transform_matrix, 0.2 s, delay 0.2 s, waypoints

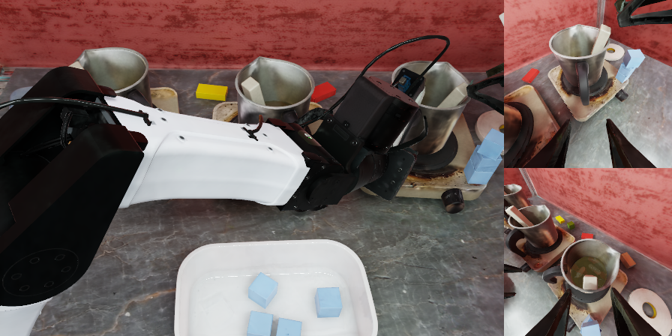R 439 -312 204, 66 54 -53, 65 -75 5, 47. L 361 -169 140, 65 -55 -52, -65 -76 -1, 41. Camera -85 29 599, 67 -2 -74, 0 -100 2
right matrix: 0.376 0.655 0.655 0.439 0.378 -0.755 0.537 -0.312 0.846 0.045 -0.531 0.204; gripper: 0.047
left matrix: 0.390 -0.649 0.654 0.361 -0.347 -0.761 -0.548 -0.169 0.853 -0.013 -0.522 0.140; gripper: 0.041

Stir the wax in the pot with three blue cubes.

right matrix: 0.376 0.654 0.656 0.440 0.377 -0.755 0.537 -0.312 0.846 0.045 -0.531 0.205; gripper: 0.048
left matrix: 0.382 -0.588 0.713 0.383 -0.271 -0.809 -0.522 -0.180 0.884 0.006 -0.468 0.148
